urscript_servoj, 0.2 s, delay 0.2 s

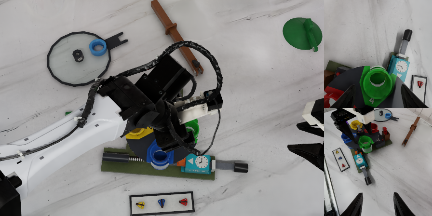R joints -25 64 58 -78 -50 -81, 212 -258 210, 38 67 -63, 86 -51 -1, 45. L joints -47 103 82 -42 15 25, 264 -45 132, 9 -49 -87, -97 -23 2, 65. Camera -10 16 853, 41 -1 -91, -1 -100 1
servoj([-0.4449, 1.1169, 1.0155, -1.3576, -0.8746, -1.4134]) # right
rq_move(131) # right
servoj([-0.8259, 1.8003, 1.4289, -0.7371, 0.2572, 0.4364]) # left
rq_move(77) # left

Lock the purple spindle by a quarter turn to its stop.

servoj([-0.1836, 1.1169, 0.9441, -0.9163, -0.7162, -0.8876]) # right
rq_move(133) # right
servoj([-0.8438, 1.7090, 1.5384, -0.9230, 0.1402, 0.1877]) # left
rq_move(75) # left
